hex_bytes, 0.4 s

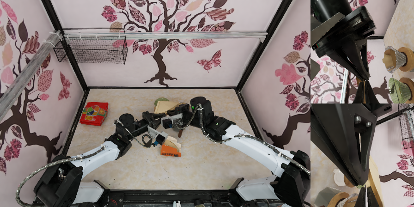R 68 611 464, -69 43 59, -7 -85 53, 6. L 34 612 444, 86 1 52, 1 100 -3, 1. Camera 885, 0 76 65, 100 0 0

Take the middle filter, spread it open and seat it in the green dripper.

8197E085D8F174882EFDA7EC8027FB8017E380AFF1
